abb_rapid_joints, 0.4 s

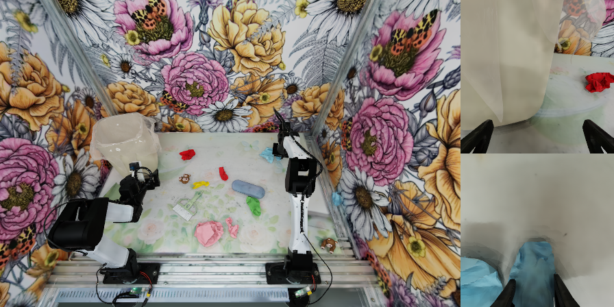R joints -4 146 129 -51 4 7, 575 -349 15, 34 -9 -94, -19 -98 2, 36. L joints 3 91 21 56 -2 -3, 398 327 103, 96 8 -26, 9 -100 4, 94. Camera -130 -72 878, 64 0 -77, 0 -100 0
T_ROB_R: MoveAbsJ [-3.6,146.4,128.6,-51.4,3.6,6.9], vmax, fine, tool0;
T_ROB_R: g_MoveTo 35.8;
T_ROB_L: MoveAbsJ [2.6,91.4,20.9,55.5,-2.3,-2.8], vmax, fine, tool0;
T_ROB_L: g_MoveTo 93.6;

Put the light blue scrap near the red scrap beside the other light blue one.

T_ROB_R: MoveAbsJ [-3.6,145.6,127.3,-46.7,3.4,6.9], vmax, fine, tool0;
T_ROB_R: g_MoveTo 0.0;
T_ROB_L: g_MoveTo 93.8;
